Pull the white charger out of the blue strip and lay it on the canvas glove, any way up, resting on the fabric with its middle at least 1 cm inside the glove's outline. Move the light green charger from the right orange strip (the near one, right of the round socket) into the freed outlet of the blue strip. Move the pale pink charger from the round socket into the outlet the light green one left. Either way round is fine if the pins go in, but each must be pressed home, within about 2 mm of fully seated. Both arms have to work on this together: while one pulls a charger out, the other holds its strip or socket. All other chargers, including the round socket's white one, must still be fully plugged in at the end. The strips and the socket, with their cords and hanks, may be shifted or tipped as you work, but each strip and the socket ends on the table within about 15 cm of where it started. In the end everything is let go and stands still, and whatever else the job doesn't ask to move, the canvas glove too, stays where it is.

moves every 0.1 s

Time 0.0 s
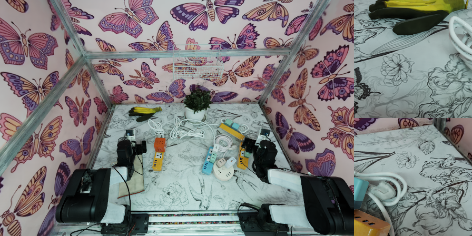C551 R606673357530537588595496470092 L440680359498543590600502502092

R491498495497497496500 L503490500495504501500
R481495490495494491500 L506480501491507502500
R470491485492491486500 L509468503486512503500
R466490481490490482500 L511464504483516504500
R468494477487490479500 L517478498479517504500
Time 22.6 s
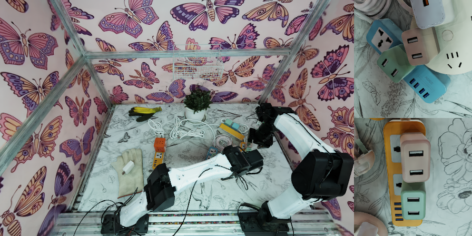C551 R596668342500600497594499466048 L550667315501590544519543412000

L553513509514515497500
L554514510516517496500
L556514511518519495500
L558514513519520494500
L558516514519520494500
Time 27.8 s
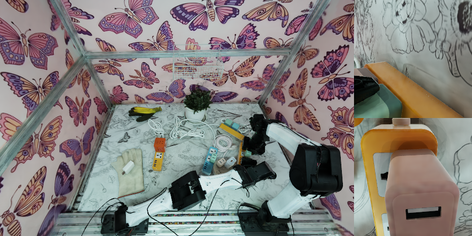C551 R596687342500600497594499466048 L595691329540562568489577437000

R500500500500499500460 L479549494495500515500
R500499500500499500460 L474560492494500519500
R500499500500499500472 L474560492494500519500
R499499500500500500475 L475558492494501518500
R499495501500500500475 L475558491493501518500
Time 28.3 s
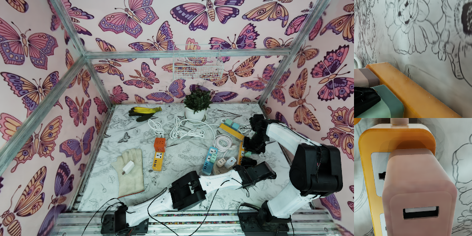C551 R596687341500600497594499466026 L595691329540561569490577438000

R500490501500500500475 L475558491493501519500
R500486501 L474558491493501519500
R500482501 L474558491493501519500
R500473501 L474558490493501519500
R500467501 L474558490492501519500
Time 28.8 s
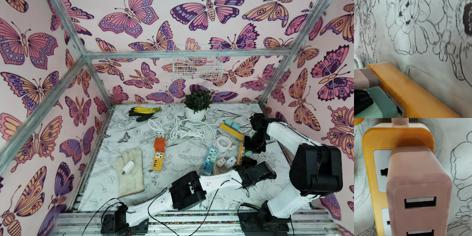C551 R596684342500600496594498466026 L595691329540561569490578438000

R500465500 L474558490493501519500
R500473500 L474558490493501519500
R500476497 L474558490492501519500
R500476497 L474558490492501519500
R501475499 L474558490493501519500
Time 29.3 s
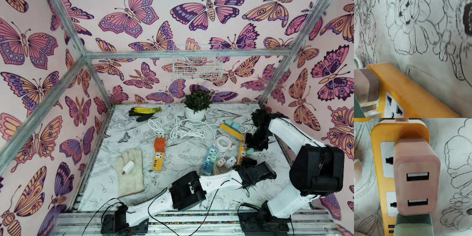C551 R596679342500600494594498466026 L595691330540561569490578438000

R501474501503500500490 L474558490492501519500
R500475500503500500490 L474558490492501519500
R500476500 L474558490492501519500
R500476499 L474558490492501519500
R500479500 L474558490492501519500
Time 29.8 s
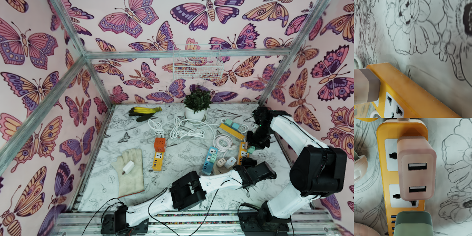C551 R596675342500600494594498466026 L595691330540561569490578438000

R500481500503500500490 L474558490493501519500
R500484500503500500490 L474558490493501518500
R500485500503500500490 L474558490492501518500
R500485501504500500490 L474558490492501519500
R500485501504500500490 L473558489492501519500
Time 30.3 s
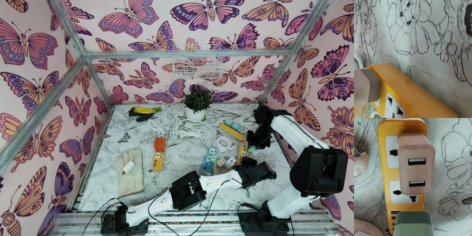C551 R596673341500600495594498466026 L595691330540560569490578438000

R500487501503500500490 L473558489492501519500
R500492501 L473558489492501519500
R500498500 L473558489492501519500
L473558489492501519500
L473558490492501519500
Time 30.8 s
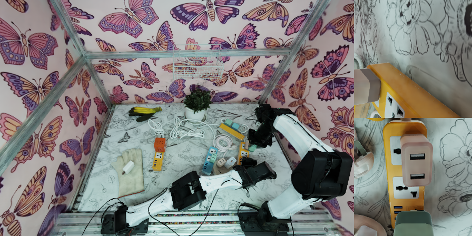C551 R596670342500600497594499466026 L595691330540560569490578438000

L473558489492501519500
L473558489492501519500
L473558489492501519500
L473558490492501519500
L473558490492501519500
L473558489492501519500
L473558489492501519500
L473558489492501519500
L473558489492501519500
L473558489492501519500
L473558489492501519500
L473558489492501519500
L473558489492501519500
L473558489492501519500
L473558489492501519500
L477543490493501516500
L481528492494501514500
L483518492494502512500
L487504493495502509500
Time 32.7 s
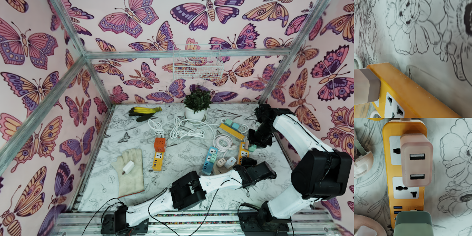C551 R596670342500600497594499466026 L595691330540561569490578438000

L491490494496501506500
L494480495497501504500
L490468489498501504500
L489456484
L491456485
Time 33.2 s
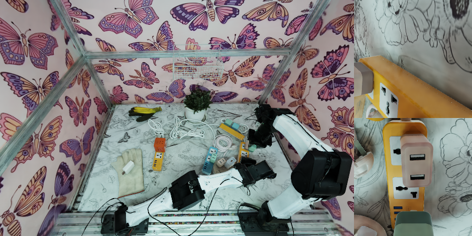C551 R596670342500600497594499466026 L592691329536566566484574435000

L490444482
L493431479502499495500
L496432480502499493500
R508494496 L500438484503499491500
R516487492 L501449490503498492500
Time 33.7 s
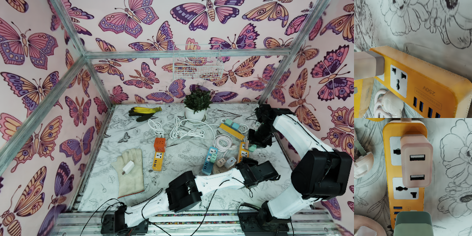C551 R596670342499600497594500466026 L589683324534569564480572434000

R525478487 L500460495503498493500
R529470484 L500462496503498493500
R513469486 L502461496503498493500
R496472488502499499490 L502462496503498493500
R476483494 L494461499504499494500
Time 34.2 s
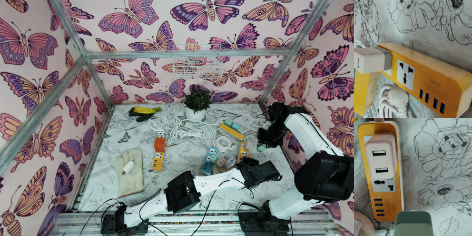C551 R604665339499600496593500464026 L588680323534568565481572434000

R465493500 L485465504504500495500
R461501505 L474471510504500498500
R461505507501504499490 L471476514505501499500
R462509509501506500490 L471481516505502500500
R462512510500506500490 L468482520506502501500
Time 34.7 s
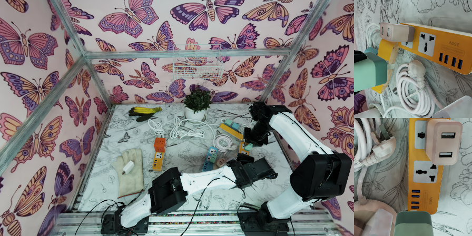C551 R587666341499600496595500469026 L577667323536565567483575436000

R461511511500506500490 L467482518506502500500
R460509512501506499490 L467484514506502500500
R458503513502507500490 L467491505506503500500
R458499513503507500490 L469497498506503500500
R458496512503508500490 L473508491506503501500
